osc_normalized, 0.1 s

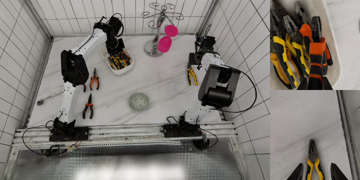R 402 -427 119, 58 -18 -79, -14 -98 12, 39. L 469 32 120, 23 -25 -94, 18 -94 29, 20. Camera -183 -34 845, 47 -2 -88, -4 -100 1

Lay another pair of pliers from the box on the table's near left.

[0.000, 0.000, 0.000, 0.000, 0.000, 0.000, 0.16, 0.000, 0.001, -0.004, 0.000, 0.000, 0.000, 1.00]
